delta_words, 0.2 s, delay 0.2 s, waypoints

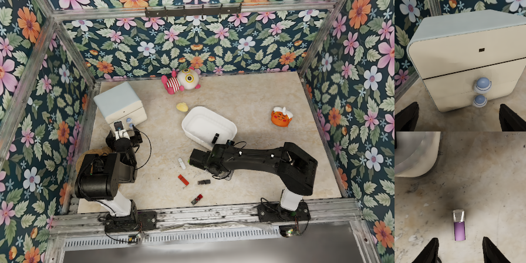R 96 935 337, 19 94 28, 90 -6 -42, 48. L -340 893 504, -34 23 91, 94 8 33, 92. Camera 994, -1 87 49, 100 1 0

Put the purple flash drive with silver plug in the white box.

R left 2 down 2 near 2 tipaway 2 tipleft 2 open 1 L right 0
